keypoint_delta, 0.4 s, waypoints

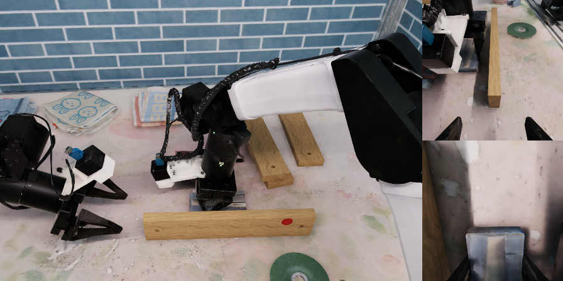R 7 542 438, -16 99 -2, -5 1 100, 51. L -144 485 366, 88 47 5, 5 1 -100, 66. Camera 561, 2 66 75, 100 -3 0

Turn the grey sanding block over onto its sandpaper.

R498506502497501492497499514 L500500499500501506500501497
